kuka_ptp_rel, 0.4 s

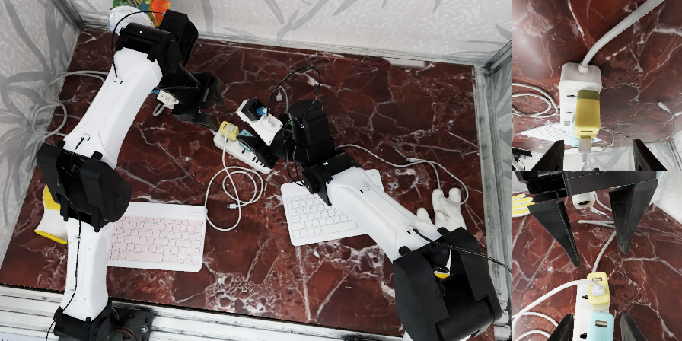R joints 31 119 77 8 -29 -18, 430 53 117, 37 79 -49, 91 -42 1, 39. L joints -11 143 139 -82 27 -91, 470 133 105, -3 -46 -89, 98 -18 6, 53. Camera 141 2 777, 29 3 -96, 12 -99 0

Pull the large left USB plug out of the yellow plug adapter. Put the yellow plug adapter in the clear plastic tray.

R: PTP_REL {A1 0.01, A2 0.12, A3 0.23, A4 0.02, A5 0.14, A6 -0.02}
R: GRIP(40.1)
L: PTP_REL {A1 0.01, A2 0.86, A3 0.45, A4 0.34, A5 0.35, A6 -0.51}
L: GRIP(54.2)
